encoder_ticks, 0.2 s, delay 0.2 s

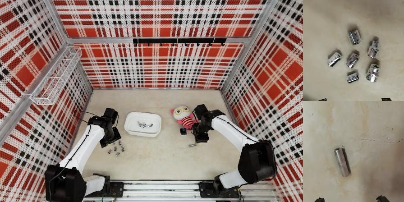R joints 17 88 64 -64 -4 -75, 259 -217 92, 3 8 -100, 100 0 3, 50. L joints -10 73 59 -70 -6 -40, 222 282 126, 12 8 -99, 51 -86 -1, 49. Camera -114 51 886, 64 0 -77, 0 -100 0
2239,3045,2779,1324,2006,1199,50,1933,2877,2717,1254,1984,1588,49

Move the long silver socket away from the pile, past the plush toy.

2222,3006,2836,1231,1968,1343,50,1933,2877,2717,1254,1984,1588,50
